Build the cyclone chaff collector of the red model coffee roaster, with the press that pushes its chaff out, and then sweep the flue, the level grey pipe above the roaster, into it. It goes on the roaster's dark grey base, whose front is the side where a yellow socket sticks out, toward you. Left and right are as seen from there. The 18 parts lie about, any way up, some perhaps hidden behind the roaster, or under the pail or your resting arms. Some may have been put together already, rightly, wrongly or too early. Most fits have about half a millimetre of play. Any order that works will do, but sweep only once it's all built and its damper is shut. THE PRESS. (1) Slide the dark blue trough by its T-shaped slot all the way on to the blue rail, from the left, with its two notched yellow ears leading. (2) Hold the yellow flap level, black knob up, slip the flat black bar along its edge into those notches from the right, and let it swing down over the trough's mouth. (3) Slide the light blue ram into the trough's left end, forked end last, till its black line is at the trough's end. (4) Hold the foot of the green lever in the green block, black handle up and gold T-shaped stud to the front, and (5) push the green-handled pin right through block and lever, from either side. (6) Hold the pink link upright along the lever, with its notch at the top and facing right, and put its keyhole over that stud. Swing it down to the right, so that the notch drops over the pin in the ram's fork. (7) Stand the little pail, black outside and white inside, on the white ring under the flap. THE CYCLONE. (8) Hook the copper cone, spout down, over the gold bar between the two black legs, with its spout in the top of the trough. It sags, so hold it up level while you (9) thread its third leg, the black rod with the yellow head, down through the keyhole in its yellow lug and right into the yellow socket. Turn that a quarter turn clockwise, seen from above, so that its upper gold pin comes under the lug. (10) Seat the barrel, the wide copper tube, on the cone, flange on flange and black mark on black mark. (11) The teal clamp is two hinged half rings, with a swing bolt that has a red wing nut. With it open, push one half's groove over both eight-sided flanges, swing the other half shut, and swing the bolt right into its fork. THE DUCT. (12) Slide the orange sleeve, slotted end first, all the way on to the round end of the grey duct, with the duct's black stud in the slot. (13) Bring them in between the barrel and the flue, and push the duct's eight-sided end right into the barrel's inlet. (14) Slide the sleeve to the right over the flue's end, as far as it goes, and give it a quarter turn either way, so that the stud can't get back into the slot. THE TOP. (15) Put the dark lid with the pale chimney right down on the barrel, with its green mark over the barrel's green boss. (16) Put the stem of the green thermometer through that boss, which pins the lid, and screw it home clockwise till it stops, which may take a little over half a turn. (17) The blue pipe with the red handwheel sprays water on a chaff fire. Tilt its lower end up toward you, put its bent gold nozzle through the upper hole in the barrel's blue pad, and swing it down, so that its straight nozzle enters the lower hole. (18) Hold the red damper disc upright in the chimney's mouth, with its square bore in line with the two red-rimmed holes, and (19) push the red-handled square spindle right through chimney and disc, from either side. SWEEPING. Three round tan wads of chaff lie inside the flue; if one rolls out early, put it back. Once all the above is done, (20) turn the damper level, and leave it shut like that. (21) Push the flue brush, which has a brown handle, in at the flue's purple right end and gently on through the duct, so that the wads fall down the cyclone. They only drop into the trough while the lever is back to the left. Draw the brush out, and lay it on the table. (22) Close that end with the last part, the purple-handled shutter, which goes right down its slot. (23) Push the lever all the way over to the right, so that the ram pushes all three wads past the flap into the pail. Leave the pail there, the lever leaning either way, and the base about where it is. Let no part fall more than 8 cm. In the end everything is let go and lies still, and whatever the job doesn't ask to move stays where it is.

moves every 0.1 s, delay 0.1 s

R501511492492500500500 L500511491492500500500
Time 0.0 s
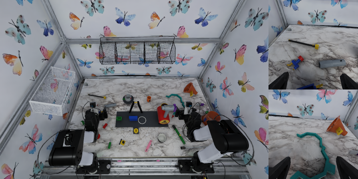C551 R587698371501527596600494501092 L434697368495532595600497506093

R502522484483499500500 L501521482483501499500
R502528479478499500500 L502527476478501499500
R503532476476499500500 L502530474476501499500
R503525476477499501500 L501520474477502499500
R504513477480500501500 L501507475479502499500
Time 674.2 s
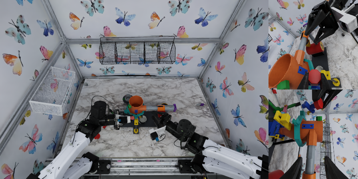C551 R524660335427512568495401512046 L499658328593530522504551414021

R500503500 L516483489510506490490
R500503500 L512487491508505492490
R500503500 L509489490506504493490
R500503500 L504490499505503494490
R500503500 L501490506505502495490
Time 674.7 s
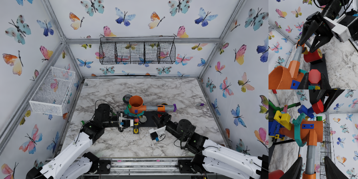C551 R524660335427512568494401512046 L503658325595525517501553415021

R500502500 L500489506505501496490
R500502500 L499485507506501495490
R500502500 L499480506508501495490
R501502500 L499479507509501495490
L500477506510501495490
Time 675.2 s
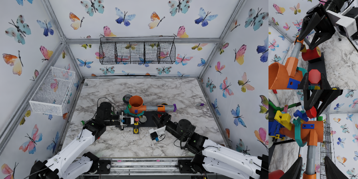C551 R524660335427512568494401512046 L503662328595527516501548412021

L500476506511501494490
L500476507511501495490
L500476508510501495490
L501475505510502495490
L501476501510502495490
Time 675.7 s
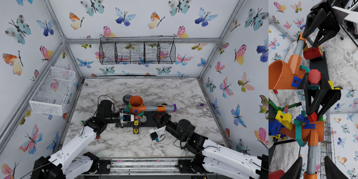C551 R524661335427513568494401512046 L503662332595527517502548412021

L500476498511502495490
L500477498511502495490
L500477498510501495490
L500477498510501495490
L500478498509501495490
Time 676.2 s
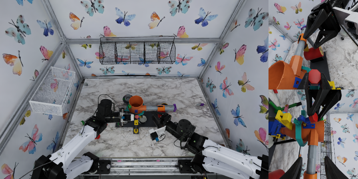C551 R524661335427513568494401512046 L503661332595526516501549413021

L500482498507501496490
L500490500504500498490
L500497501
hold
hold
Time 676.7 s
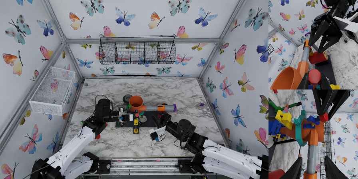C551 R524661335428513568494401512046 L503656332596521517502556417021

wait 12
L498502500501501499490
L497503499502502498490
L497503500502502498490
L498504499502502499490
L499504499
L499504499
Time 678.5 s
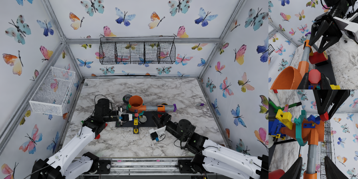C551 R524661335428513568494401512046 L503655332596521517503555417021

L499504499
L499504499
L500505499
L500504500
L500503500
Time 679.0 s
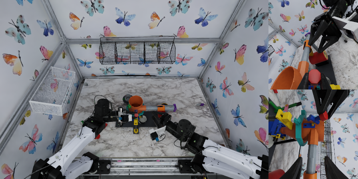C551 R524661335428513568494401512046 L502656332597520516502557418021

L500502499
L501502498
L501502498
L501502498
L501501498
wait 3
L500500499498502499490
L500500500498503498490
L500500501498502499490
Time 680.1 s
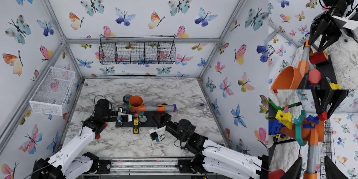C551 R524661335428513568494401512046 L503656332597519515501557418021

L499499503
L499498503
L499497503
L499496502
L498496502
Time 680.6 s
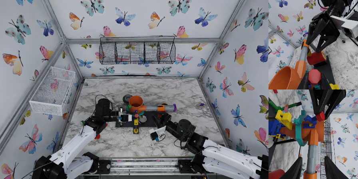C551 R524661335428513568494401512046 L503657332597520513500555417021

L498496502
L498496502
L499496502
L499496502
L499496502
L500496502
L500497502
L500497502
L500497502
L500497502
L500497502
L500497502
L500497501
L500497501
L500498501
L500498501
L500498501
L500498501
L500498501
L500498500
hold
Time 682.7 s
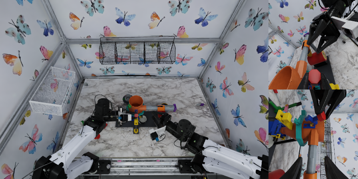C551 R524661335428513568494401512046 L503657332597519513500555417021

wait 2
L500502498
L500503497
L500503497
L501502497498500500490
L502502497
L501501496
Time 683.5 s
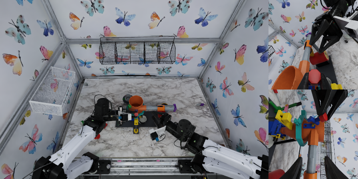C551 R524661335428513568494401512046 L502656333597518515502557418021

L501500496
L500500497
L501500497
L501500498
L501500498
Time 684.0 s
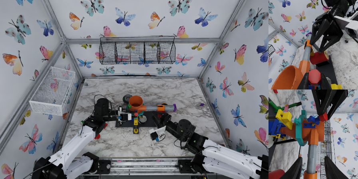C551 R524661335428513568494401512046 L502656333597519516503556417021

hold
L500500499
L500500500
L500500501
hold
L500500501
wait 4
L501501500500503499490
L500501499501505499490
L500500501501503499490
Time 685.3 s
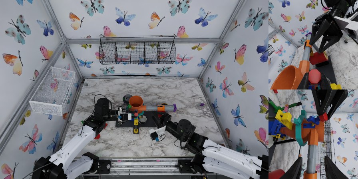C551 R524661335428513568494401512046 L502656333597519514502555417021

L499500504
L499501505
L499501506
L500501505
L500501505
